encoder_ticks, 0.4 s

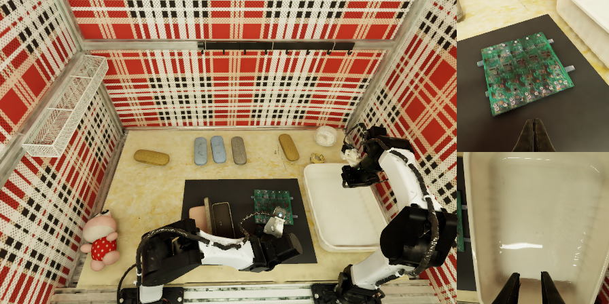R joints -13 92 86 -74 -2 -17, 314 -361 174, 16 2 -99, 9 -100 0, 20. L joints -78 107 60 -6 -42 -38, 199 -96 80, 73 -32 -60, -42 -91 -2, 3. Camera -128 80 895, 64 -3 -77, -2 -100 1
1906,3099,3021,1201,2020,1849,20,1165,3261,2734,1984,1571,1618,3

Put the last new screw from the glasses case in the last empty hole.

1906,3099,3021,1201,2020,1849,20,1245,3254,2868,1742,1795,1803,0
